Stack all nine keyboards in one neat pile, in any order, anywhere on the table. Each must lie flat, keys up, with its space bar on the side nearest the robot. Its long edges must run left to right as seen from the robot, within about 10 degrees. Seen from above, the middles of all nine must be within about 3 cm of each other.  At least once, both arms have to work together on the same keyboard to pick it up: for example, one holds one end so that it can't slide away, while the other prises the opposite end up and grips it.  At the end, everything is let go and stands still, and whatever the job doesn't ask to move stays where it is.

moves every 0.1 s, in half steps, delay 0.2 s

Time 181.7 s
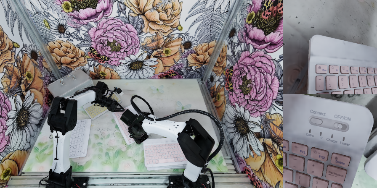C550 R494703341488598516562521424039 L469703388580560499540446426041

R490406552544462537500 L557408501529478479500
R492412546544456537500 L556410499531474479500
R493416542542458536500 L551416493528476480500
R501416539543454534500 L558406493531476479500
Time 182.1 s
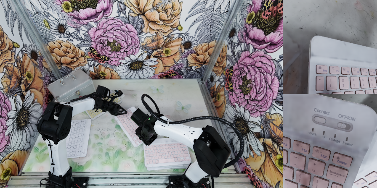C550 R504701337482598513572521434039 L473701380578562511552447433041

R503420539545450535500 L563400497536472477500
R499426538543454534500 L560400498536474477500
R506432532541452534500 L563396497537472475500
R509438529541448534500 L568390501540468472500
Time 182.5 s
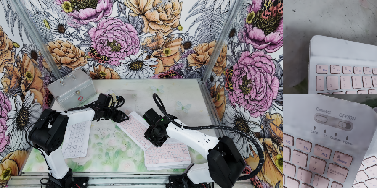C550 R515698333478597509582524447039 L477702370572566522564450442041

R507444528539450533500 L564388504541470470500
R513450522538446531500 L571382504542468466500
R517456519537444528500 L576376508545464463500
R499458521535454527500 L568370529546472461500
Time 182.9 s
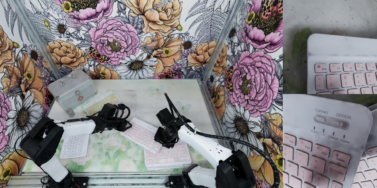C550 R524697331473596507588528461039 L480705359563571531575454452041

R479456524533464527500 L560364553545480457500
R460456528531472526500 L550358580546486455500
R459458532529480525500 L550358580546492455500
R463458533527486525500 L550360573546496455500
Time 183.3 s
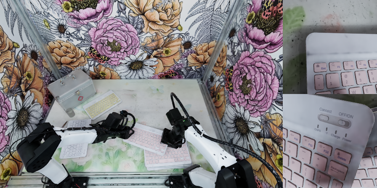C550 R529697329470595505592531475039 L483706353558572538581457459041

R464460534525490524500 L551360571546498455500
R467462533524492521500 L552364568543498456500
R471468534521494518500 L553376559540502459500
R496480524518488515500 L563394527536494464500
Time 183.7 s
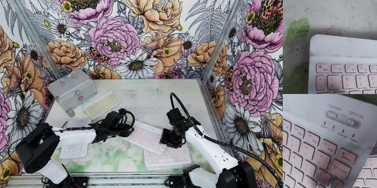C550 R528695329465594507591535480039 L482702357559568544580457460041

R525488513515480512500 L573418486529488468500
R547496500514472509500 L581436451521480471500
R555506484510464508500 L583454430515476471500
R526506482507464509500 L564466446509482474500
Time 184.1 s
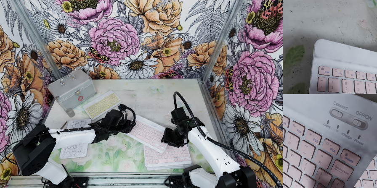C550 R534694331464593510591537483040 L488694357558560556582457461041

R519504477504462512500 L559474447506480472500
R519506471502464513500 L562474446504478472500
R532510463495466515500 L574480429503476473500
R519510458491468514500 L566482445502480475500
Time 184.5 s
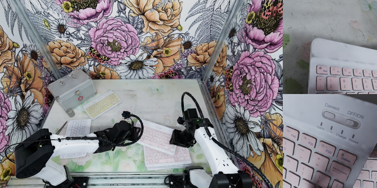C550 R544695329466593509594535495040 L494693347552558563585457470041

R514510448486466516500 L567484454501474475500
R513506439483466517500 L568482458501468475500
R504504440479474518500 L561478471502472475500
R501500432477474517500 L559480472504470476500
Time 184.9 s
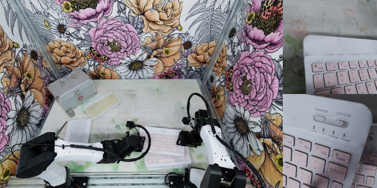C550 R553697329466594509594533507040 L500695335546559566587457478041

R499496425472474518500 L559482472504468476500
R505494425471480517500 L571478468507470475500
R504496425469482516500 L573478467505472474500
R485514422464488517500 L559502489507480475500
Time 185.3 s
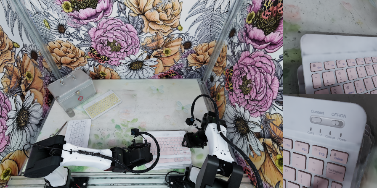C550 R560698329466594508593532516040 L507695326540560569589456486041

R470532419459494519500 L544526507510486478500
R458530417458498521500 L530526523509488480500
R462528416458500517500 L519518530512486483500
R468520418459500513500 L512510532514486484500
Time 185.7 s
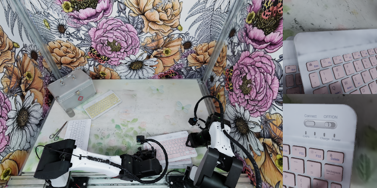C550 R563701330467594509593531521040 L512699321538562569590457489041

R471518420460500511500 L508508532514486486500
R471520420460500511500 L505514534515486488500
R476520419459500509500 L501516534516486491500
R478520420459500509500 L496518535515486493500
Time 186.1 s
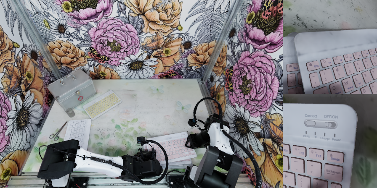C550 R563703330467594509593530521040 L512700321538562569590457489041

R482518421460500505500 L490520535516486497500
R485516422461502503500 L483522534515486501500
R487516423461502503500 L481524536516486504500
R493512425461502501500 L476522536516486504500
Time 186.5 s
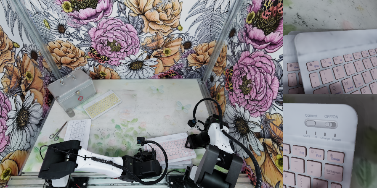C550 R563704330467594508593531521040 L512701321538562569589457489041

R498510427463502502500 L471520534516486504500
R503510427463500502500 L466520535516486504500
R507508428463500502500 L462516535515486505500
R503508433464500500500 L463516533516486508500
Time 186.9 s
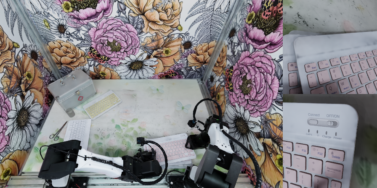C550 R564705329467594507593531520040 L512702321539561569589456489041

R500506436467500499500 L464512534516486508500
R498504440467500499500 L466508535515486505500
R498504440467500499500 L467508533515486505500
R498504440467500499500 L466508535515486505500
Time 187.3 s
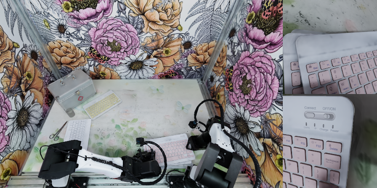C550 R564705328466594506592532521040 L511703321538562569589456489041

R498504440467502497500 L469508533515486505500
R499502444469502497500 L471504532515486505500
R500502453475502498500 L482498527514488503500
R498500463481502500500 L488498517512492502500
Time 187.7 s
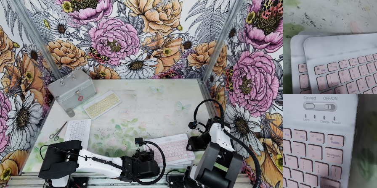C550 R564705325467594501593533519040 L508704323535561571590458491041

R496500475487502500500 L492502510508496503500
R495500485491502501500 L494506504
R496500492 L497506501
L498508499
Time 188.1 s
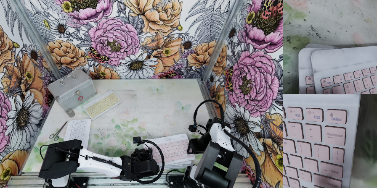C550 R565705321468594494593533516040 L507703325533557575590458492041

L498508499
L499508497
L500508500
L500508500
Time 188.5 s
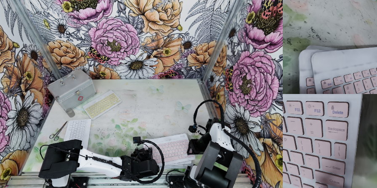C550 R564705320467594492593534515040 L507702325533556576590458492041

L500508500
L501506498
L501502498
hold
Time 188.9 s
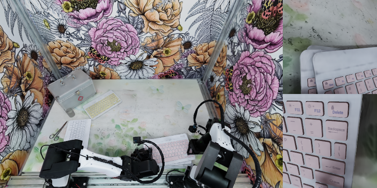C550 R564705320467594492593534515040 L507703325532557576591459492041

hold
R510492497 L499490497
R520486490502498501500 L494478498
R522488485 L492464497
R521492484500492500500 L492448497
R514504486500490500500 L496446499
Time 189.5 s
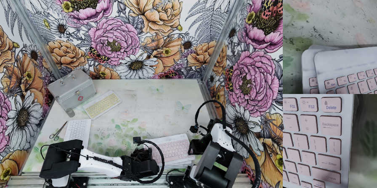C550 R566705319466594494593534513040 L506704325531558576592461492041

R508516490501490498500 L503452499498500493500
R503518492501492498500 L507462498498500493500
R498520493499494497500 L509468499498500493500
R494514494499494497500 L509468499499500491500
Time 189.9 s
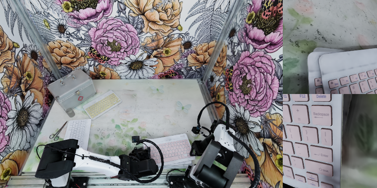C550 R567706318466594493593535515040 L504701325530558576592463492041

R489508494 L511466500499500491500
R483506494 L511468500500500489500
R481502493 L509476499499500491500
R478500490501504496500 L503492499
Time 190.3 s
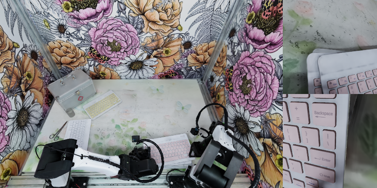C550 R566707317466594492592535516040 L505698325531558576592461492041

R477500487501508498500
R474500482500510500500
R474500482499512502500
R474500482499512502500
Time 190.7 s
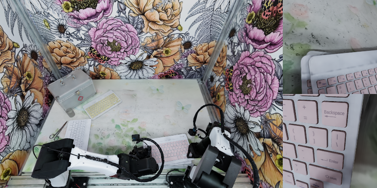C550 R563707316468595494593533515040 L505697325533557575591459492041

R476498483499510504500
R478498486498508506500
R479498488498506506500
R495494490498504506500
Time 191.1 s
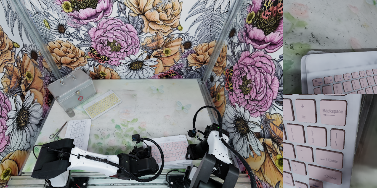C550 R562707314469595496594531511040 L505697325533557575591459492041

R511490493498504506500
R512488496498502506500
R513480500
R509472503504494501500
